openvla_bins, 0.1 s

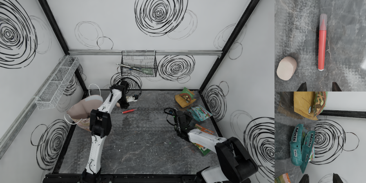R 365 164 854, 61 -32 73, 20 -82 -53, 31. L -96 116 960, 10 54 83, 34 77 -54, 34. Camera 892, 1 -67 -74

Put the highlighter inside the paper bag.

128 128 128 128 128 128 84 129 129 130 127 129 130 94
